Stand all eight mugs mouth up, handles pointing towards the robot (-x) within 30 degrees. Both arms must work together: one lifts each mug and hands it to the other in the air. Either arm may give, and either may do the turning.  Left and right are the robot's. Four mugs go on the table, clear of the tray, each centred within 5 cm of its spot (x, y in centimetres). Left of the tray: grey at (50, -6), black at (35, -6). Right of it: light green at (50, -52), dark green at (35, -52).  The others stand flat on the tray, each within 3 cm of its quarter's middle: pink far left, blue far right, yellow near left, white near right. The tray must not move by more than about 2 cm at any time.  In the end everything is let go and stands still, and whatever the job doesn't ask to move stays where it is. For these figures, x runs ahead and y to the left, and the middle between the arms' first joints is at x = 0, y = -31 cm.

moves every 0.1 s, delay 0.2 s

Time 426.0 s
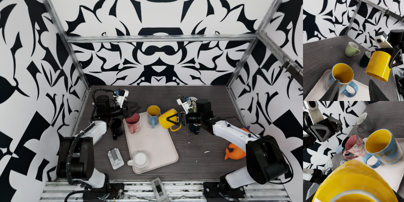C552 R522674362407530522538572559082 L482667375592512538540458419058

R485460517492500532490 L517499494517511491500
R481469515492500529490 L513502494513508493500
R479475510496499524490 L507497494512505496500
R479477507499499520490 L503493494511503497500
R489469505505500516490 L501492495510502498500
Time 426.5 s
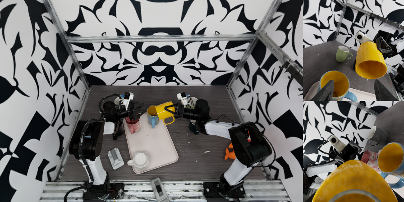C552 R515673371403504523512594533082 L490672375597497525522461410067

R497461505510502513490 L500495496508501499500
R502455505514503511490 L500498497506501500500
R502456504516503509490 L500499498506500500500
R502459504515502508490 L500500498505500500500
R502461504515502508490 L500500499504500500500
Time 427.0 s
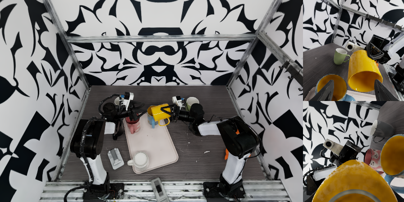C552 R512675371403499522505597525082 L491669374597495523520466408067

R502463503514502507490
R502469502512502506490
R502478500509502504490
R502484499507501503490
R502488499504501502490
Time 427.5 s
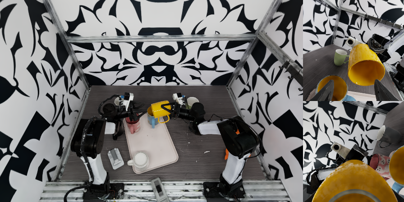C552 R511669372403492523500594533082 L491669374597494523520469407067

R501493500
R501498501
R500502501
R500503501
R500503501
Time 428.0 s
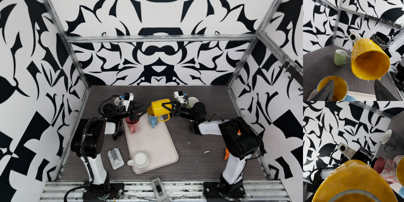C552 R512665372403489523498592538082 L491669374597494523520470407067

R500503501
R500503501
R500503500
R500503500
R500503500
R500503500
R500503500 L507501505498499500500
R500503500 L514502509497498500500
R500502500 L524499513
R500502500 L528495517500498500500
L529490518503498500500
L527489516503498499500
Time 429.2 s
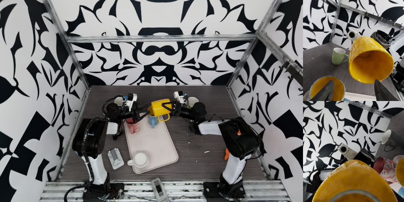C552 R512665372403489524499593537082 L496671374598495522519466408067

L519491513503497499500
L512493511502497499500
L504492510503497499460
L501491510503497499460
L500490509504498499460
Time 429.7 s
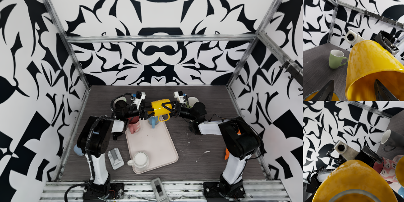C552 R512665372403489524499593537082 L506671376598496521518466408048

L500490508504498499471
L500490507504498499482
R500500500497499501490 L500490504508499500489
R500500499495499501490 L500489503511499500491
R500500499495498501490 L500490502511500500491
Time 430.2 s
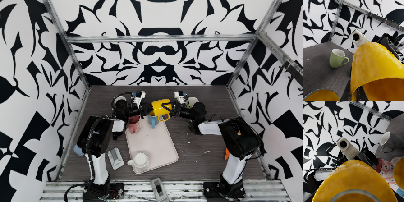C552 R512666372404490524501591542082 L506671378597496523520459411009

R500500499495498501490 L500490502511500500491
R501499496496497501514 L500490502511500500491
R501498493496496502513 L500491501511500500491
R512502489499495500511 L499492501508499500494
R522508484507495497500 L498493502498499498494
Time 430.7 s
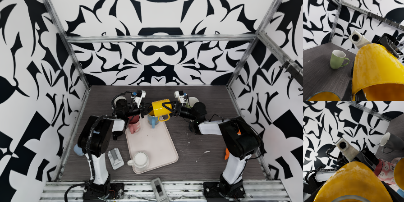C552 R512664373404488525498593536093 L506671377598495521519470406007

R537521475513495491500 L498495504492498498494
R547532469517496487500 L499497504490498498494
R536539459524495483500 L496504501485497502494
R520545453529492480500 L492510498481497506494
R502547449532489478500 L485504490481496510494
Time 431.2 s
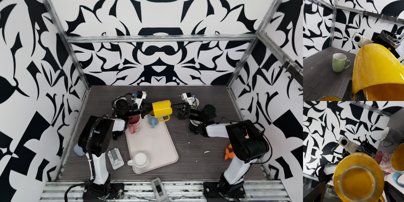C552 R525665367403490522499592538094 L506670377598495521519475405007

R494549449532489477500 L478495482485496512494
R488553450531488478500 L472491475487496514494
R485558450530487477500 L470496470486496515494
R485561452530486476500 L471506466482497516494
R486562452530486475500 L471510464481498516494
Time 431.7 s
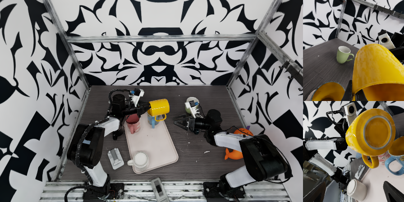C552 R525670348401504510510568572094 L499666376595512530533467412007

R486562452532486474500 L470508463480498517494
R486562452533485473500 L468502462482498516494
R483563453533484472500 L466498457482498517494
R480563454534483471500 L465498453481499517494
R474559456531481473500 L463499449479499519494
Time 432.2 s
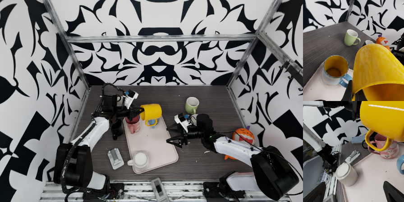C552 R515680332403524500508534594094 L485668368585540535550464421007

R469552459530481477500 L461500446478499521494
R473548470522484482500 L457500445477499523494
R478551478515488484500 L454499444477498524494
R492545489509492487500 L454501449477498522494
R499532495508494491500 L457504453477498521494
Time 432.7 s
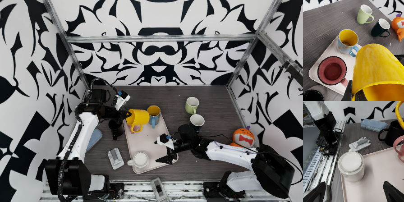C552 R502690317410543491495509599094 L469666359565568534565472430007

R502520497508493494500 L468508460479499515494
R502517496508493495500 L478512468480499509494
R503518495507492495500 L491512474483499502494
R504520493506492494500 L501508479487499498494
R504519493506492495500 L507503482490499494494
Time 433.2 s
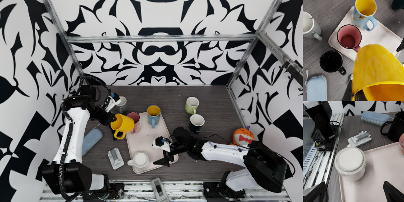C552 R500695317412548493495507600094 L450666351539589525575485436007

R504514493505493496500 L510500484491499493494
R503508495505494498500 L511500484492499492494
R502504496504495499500 L511500485492499492494
R501502497503497500500 L511499486492499492494
R500501498 L510499489494499492494
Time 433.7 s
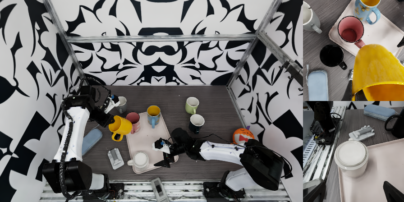C552 R501700316415552490491503600094 L450667349537590522575484436007

L509498493496499493494
L506498497498499495494
L503499499499499497494
hold
hold
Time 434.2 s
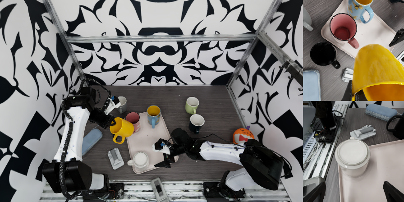C552 R501700315415552490489501599094 L452666346542589518574477437007

hold
hold
R491502502501501502500
R482504503503502503500
R473512501502502502500
R467516501502503501500
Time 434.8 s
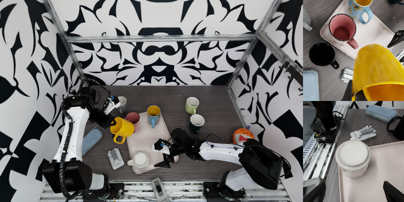C552 R499701314415551488487501599094 L452666346543588518575476438007

R463516504502504501500
R461513506503504502500
R465508507503504503500
R470506507503504503500
R477503505502503502500
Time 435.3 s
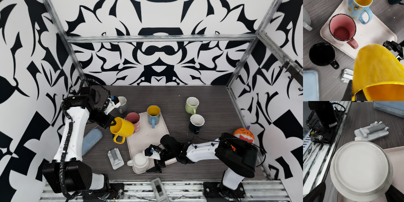C552 R487712311417554486485503599094 L452666346543588518575476438007

R482502504501503502500
R489498504501503501500
R494496505501503501500
R496495505501503501469
R496495505501503501469
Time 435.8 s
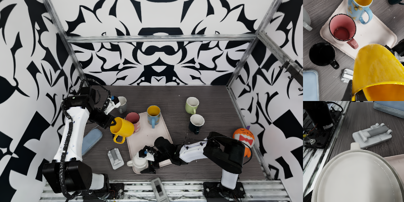C552 R482714311416553487485502599094 L452666346543588518575476438007

R497496502500501501480
R497496502500501501479
R497496502500501501479
R500494502499501499490
R504493502498500497490
R507483505495502497490
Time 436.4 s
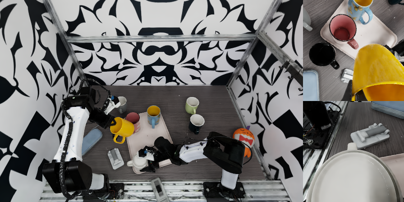C552 R482714312416553488487502599084 L452666346543588518575476438007

R511474507492503496490
R517465512486507496490
R520456517481511496490
R521449523475515498490
R521445525472518498490
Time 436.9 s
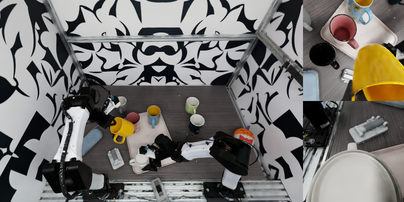C552 R486712313421559487493513599084 L452666346543588518575476438007

R523446525468520498490
R524449523466521497490
R525451522464522497490
R524452521463522497490
R523453521463523498490
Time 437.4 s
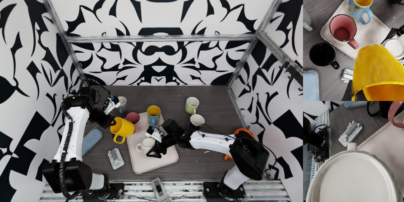C552 R496696327422561489526549583084 L452666346543588518575476438007

R523453520463523499490
R522455519464523499490
R521455519464524499490
R520456519464524499490 L502505493496496506494
R519460519463524499490 L505509486492492511494
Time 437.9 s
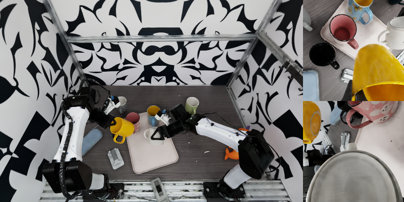C552 R505684339422562490554574541084 L452666346543588518575476438007

R519465520462525498490 L519518478490490516494
R519470521461525497490 L531521472491490519494
R518474523462526497490 L540531474492490522494
R518475526464526497490 L541539482493488523494
R515479529467525497490 L536548492495487522494
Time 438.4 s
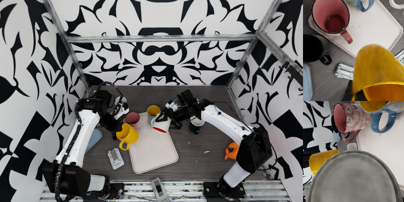C552 R512673352422563492563577487084 L463674337526596506579482441007

R513483532470524498490 L532554500496487521494
R510489528477519499490 L519552504499489517494
R508493523482515499490 L510545505501491512494
R505493511488509500490 L499533504502493508494
R504491503494505501490 L495524502502495506494
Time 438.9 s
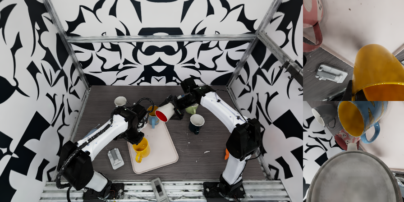C552 R516670367424565495557562446084 L477695331504600496584494447007

R504490498497502501490 L496513502503498505494
R504490498 L496507501502499505494
R504489499 L497502501502500504494
R503489500 L496501500501500504494
R503489500 L495501499501500505494
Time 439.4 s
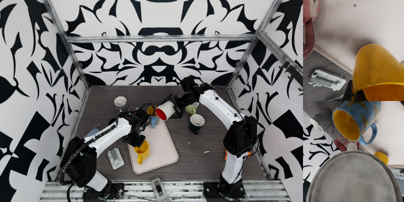C552 R516671367425566494555558439084 L477701332502600497587496450007

R502492500 L495501499501500505494
R501494498 L495501498500500504494
R499495498 L496501498500500503494
R499495498 L496501499
R499495498 L498501499
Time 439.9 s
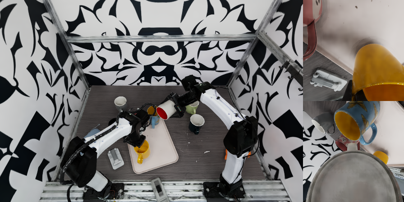C552 R517670368425566495554558439084 L477701332500600499587499450007

R499495498 L499501498
R499496499 L499501498
R500496499
R500497499
R500497499
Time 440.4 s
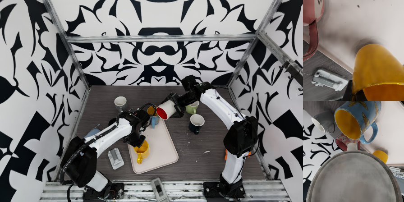C552 R517669368424565494554558440084 L476701332499600499587500450007

R500497499
R500497500
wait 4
L501503501500500501494
L502506502
L502509502
L501511502
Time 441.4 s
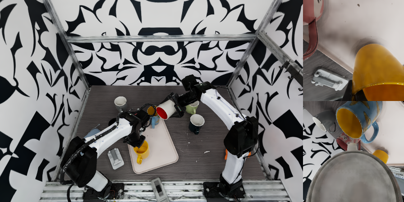C552 R517668368424564495554559440084 L476702332498600498587500450007

L500511502501500501494
L500510502501500501494
L500508502501500501528
L500507501501500501528
L498504498499500502520
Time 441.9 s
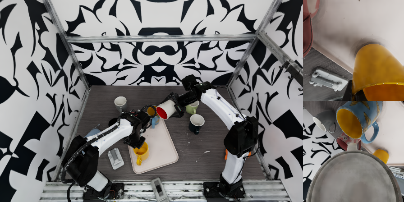C552 R517668368424564495554559440084 L476704331497600497586501450013

L496499496498500503500
L498487500500502502500
L502475505502505500500
L505457522511511494500
L506444536520517489500
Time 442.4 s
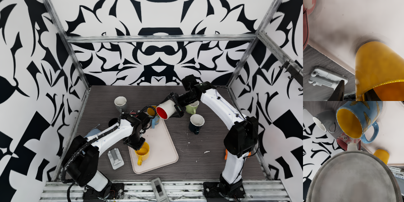C552 R517668368424564495554559440084 L475702330496600495586501449033

L505444541528522487500
L504448544533524488500
L510458540537526491500
L517465539540526493500
L523470534543526496500
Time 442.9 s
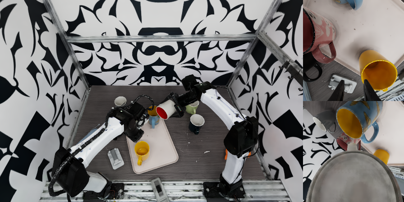C552 R517668368424564495554559440084 L478684341514596522573505431033

L529469532545525497500
L536466529547525497500
L538462529549523496500
L540458527550522494500
L541454526550522493500
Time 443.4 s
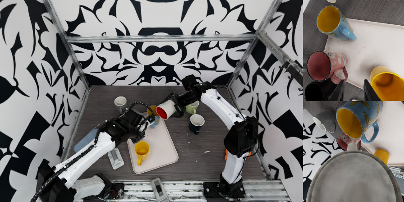C552 R517668368424564495554559440084 L486681345531579553547535419033

L540449525551521492500
L539445523552520491500
L535447518552518490534
L533447514551517489534
L529456510546516490517
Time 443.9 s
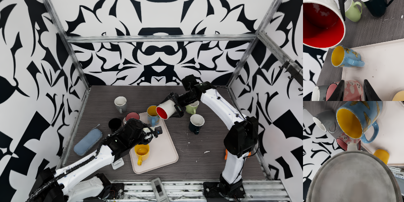C552 R517668368424564495554559440084 L498678348552549570525569432050

L527464507542515492500
L521474505534512494500
L516478504527509494500
L511470505522506493500
L507466505517503492500
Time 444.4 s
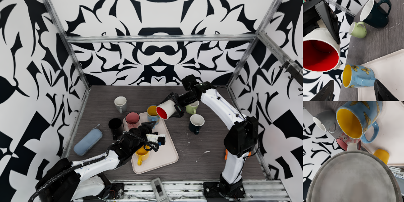C552 R517668368424564495554559440084 L506682349565527571514588454067

L504466504514501492500
L503471504511500492500
L501474504510500493500
L501476504509500493500
L501479503508500494500
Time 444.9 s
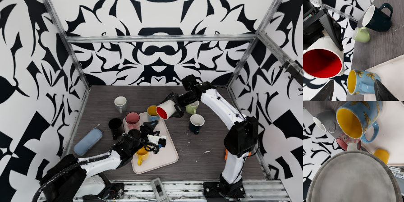C552 R517668368424564495554559440084 L508678350568520571514591461067

L501484502506500495500
L501489501504500496500
L500494501502500498500
L500498501
hold
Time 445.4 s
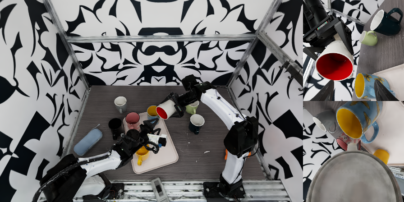C552 R517668368424564495554559440084 L508673350569511572519593467067

hold
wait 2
L505497508502500498500
L510493514505501495500
L515498524505500496500
L519495531505500496500
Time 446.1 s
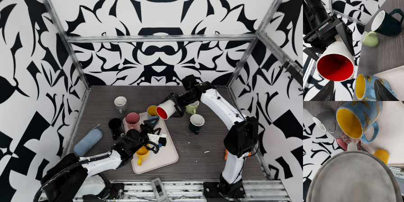C552 R517668368424564495554559440084 L509676352569512571518592467067

L522485532506500495500
L524479529506500494500
L519478519506501494500
L514481513505501495500
L508484507503501497460
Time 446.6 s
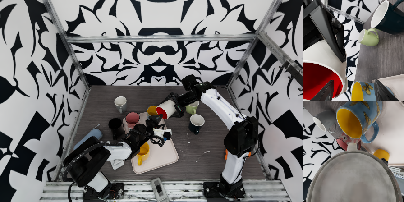C552 R517668368424564495554559440084 L517679362569511572519593468067

L505486505503500497460
L504486505502500497460
L503488504502500498472
L503492504501500499483
L502496503499499499494
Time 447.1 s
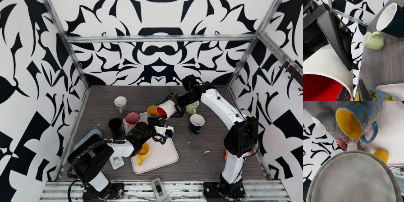C552 R517669367424565495554558440084 L518676363570507571520594471006

R498498501 L502495504499499498494
R498498501 L501495503499499498494
R500498498500499501514 L501495503
R503499495499498501511 L500495503499499497494
R512493493499497500509 L500495502500499497494
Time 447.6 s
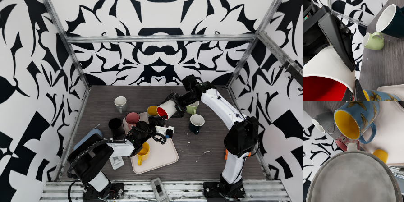C552 R518669368425565495554558439085 L519676363571508570519594470006

R524492492499497496500 L501490501503500498495
R542485498505498493500 L502487499505501498495
R556482502511498489500 L503486499505501498495
R566491496519496483500 L499498497496495501495
R569502488524495477500 L495511496486489504495
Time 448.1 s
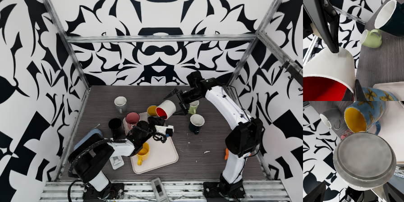C552 R525658370422562499553566447093 L518679364568511572520592466006

R569515481526493472500 L496512489478485504495
R568525481526493469500 L497506481474483503495
R565533484526493468500 L498498477472480501495
R564536488526494467500 L496497476471478501495
R562535492528494467500 L491504476469476502495
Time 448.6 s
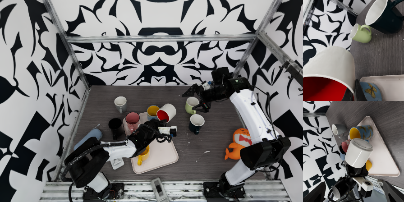C552 R548649364433571524568571479093 L521682359559532574521583448006

R561531494529494467500 L486512476467475504495
R559529495529494467500 L481518475465474506495
R558528495529494467500 L480519474465473507495
R556528495528495467500 L481524473464473508495
R556527495528496467500 L480530470463473511495
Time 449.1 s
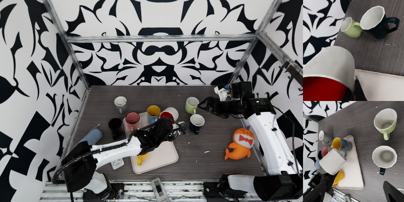C552 R568652357452571552586550512093 L525677351543558569538558428006

R553527495525498468500 L478533468462472512495
R551528495522499470500 L478532466462473513495
R543529496514501475500 L479531464461473513495
R536530498508502480500 L479531462461473513495
R522527501502501487500 L479535462461473514495
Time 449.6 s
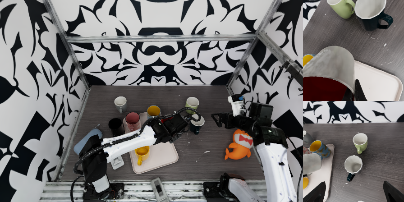C552 R586655351472558577596512526093 L528681344525584548560526424006

R514527503497501492500 L477537462461473515495
R510525504494502496500 L478540467464476515495
R509526504493503498500 L478541471467478515495
R510527503492504498500 L475543476473482515495
R510528503491505499500 L473544478478486515495
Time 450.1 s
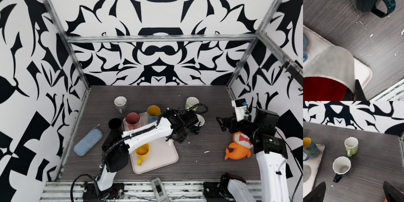C552 R588655350475553581596500529093 L532691337514598517579499439006

R509524502492505499500 L469539478483491515495
R508516501495504498500 L467536478487495515495
R506510500496503499500 L466529480489497515495
R503504500 L467523482491498515495
R502501500 L469516485492499514495
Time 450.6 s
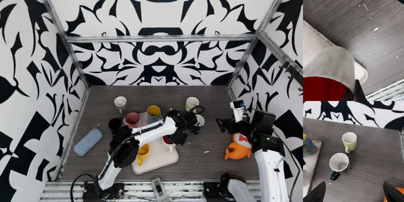C552 R590661351478559578596502526093 L532701335510599504585494448006

L469515485492499514495
L468516484492499515495
L467516484492499515495
L469515484492500515495
L472511486493500513495
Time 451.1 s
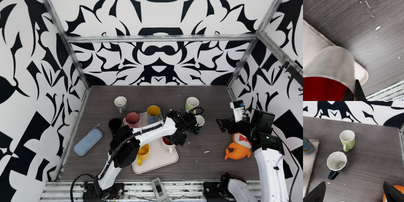C552 R591662351479560578597501525093 L531702334509600504586494449006

L478506489495500510495
L483502492497500507495
R499498500 L489499494498500505495
R499498500 L492498497499500504495
R499498500 L496497499
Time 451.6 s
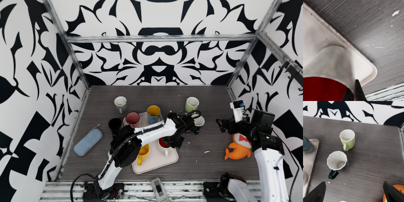C552 R591662351479560577597502525093 L526706332501600499586499450006

R499498500 L499497500
R499498500 L501497501
R499498500 L503497502
R499498500 L503497502
R499498500 L504497501
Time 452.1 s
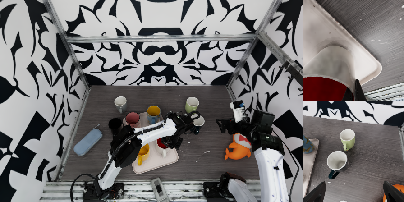C552 R591662351479560577597502525093 L524706331497600498586501450006

R499498500 L503498501
R499498500 L502499501
R499498500
R499498500
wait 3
L502503500
L502505500
L502508500
L501511500
